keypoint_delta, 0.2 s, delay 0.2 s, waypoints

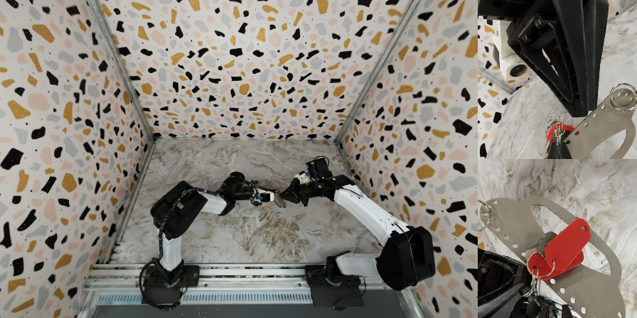R 200 714 408, -65 73 21, 63 67 -39, 10. L 161 721 432, 97 15 16, 3 65 -76, 2. Camera 874, 2 76 64, 100 -3 0

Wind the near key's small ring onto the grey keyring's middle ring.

R481499469556492588550487592 L500504499499500500500507494
